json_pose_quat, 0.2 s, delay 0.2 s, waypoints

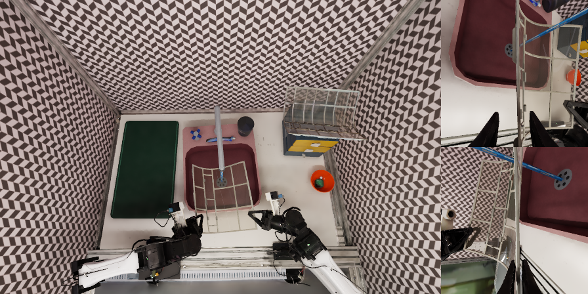R 152 -95 187, 33 88 -34, 14 -41 -90, 5. L 136 119 235, 60 -38 -70, 16 -81 57, 33. Camera 89 27 1150, 35 0 -94, -1 -100 0
{"right": {"position": [0.152, -0.095, 0.187], "rotation": [0.544, -0.818, 0.035, -0.181], "gripper": 0.005}, "left": {"position": [0.136, 0.119, 0.235], "rotation": [0.261, 0.907, 0.168, 0.283], "gripper": 0.033}}

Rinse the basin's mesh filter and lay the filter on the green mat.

{"right": {"position": [0.152, -0.095, 0.186], "gripper": 0.000}, "left": {"position": [0.135, 0.115, 0.239], "rotation": [0.274, 0.907, 0.162, 0.276], "gripper": 0.000}}
